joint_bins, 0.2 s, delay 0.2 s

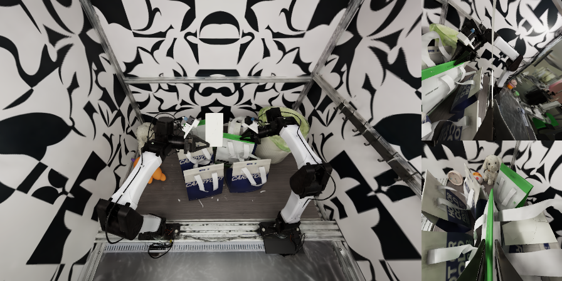R joints 7 106 108 -66 -52 -60, 396 -123 285, 16 81 -56, 98 -18 2, 15. L joints -14 79 77 -22 76 -11, 266 67 386, -5 -99 -10, -81 -2 59, 0. Camera -118 61 893, 63 -2 -78, -1 -100 1

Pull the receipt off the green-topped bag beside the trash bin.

128 128 126 130 128 130 102 128 128 128 129 130 127 0
